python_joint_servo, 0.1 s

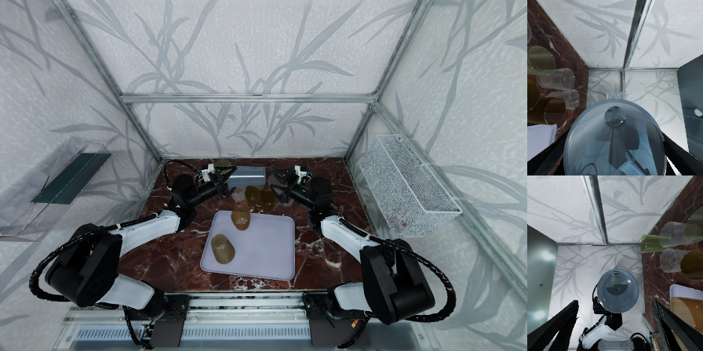R joints 16 83 40 43 -39 89, 371 -96 269, 58 81 -1, 0 -1 -100, 94. L joints -23 90 46 45 29 -90, 390 48 265, 60 -80 -1, 2 0 100, 81. Camera -48 -59 799, 64 0 -77, 0 -100 0
right.servo_j([0.271, 1.456, 0.700, 0.748, -0.676, 1.558])
right.gripper.move(0.094)
left.servo_j([-0.396, 1.578, 0.800, 0.785, 0.511, -1.574])
left.gripper.move(0.081)

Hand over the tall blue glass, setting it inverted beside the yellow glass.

right.servo_j([0.269, 1.455, 0.699, 0.753, -0.679, 1.558])
right.gripper.move(0.095)
left.servo_j([-0.398, 1.569, 0.806, 0.781, 0.509, -1.576])
left.gripper.move(0.069)
